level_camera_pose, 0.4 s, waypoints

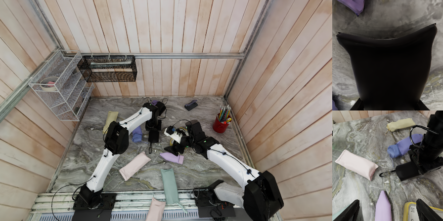R 17 712 366, -78 57 27, 33 1 94, 79. L -80 859 532, -1 100 8, 100 1 -1, 55. Camera 880, 0 77 64, 100 0 0
R504678341422557527533501594079 L480715383499600508600501499055

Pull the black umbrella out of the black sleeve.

R504678341422557527533501594080 L482713385499600509600501499049
